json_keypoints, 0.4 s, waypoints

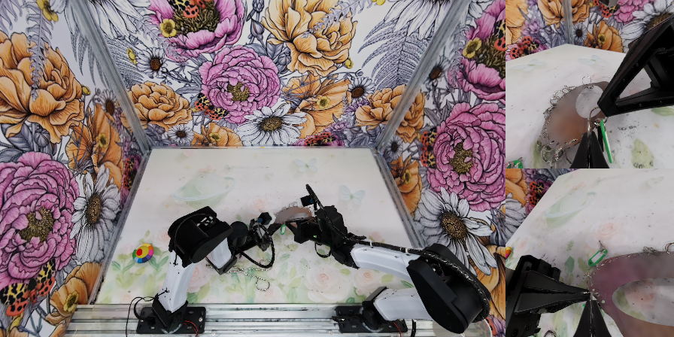R 279 -72 93, 55 67 -50, 49 -74 -47, 1. L 284 -33 66, 49 -86 -15, -87 -50 1, 2. Camera -138 58 886, 65 0 -76, 0 -100 0
{"right": {"points": [213.8, -152.5, 152.6, 274.2, -63.9, 97.8, 284.5, -79.7, 87.9]}, "left": {"points": [224.5, 69.7, 84.8, 274.0, -38.6, 66.4, 293.0, -27.7, 66.3]}}

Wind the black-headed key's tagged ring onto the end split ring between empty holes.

{"right": {"points": [213.1, -153.8, 151.3, 273.9, -65.8, 96.0, 283.5, -80.6, 86.6]}, "left": {"points": [224.5, 69.7, 84.8, 274.9, -38.1, 66.4, 292.2, -28.2, 66.3]}}
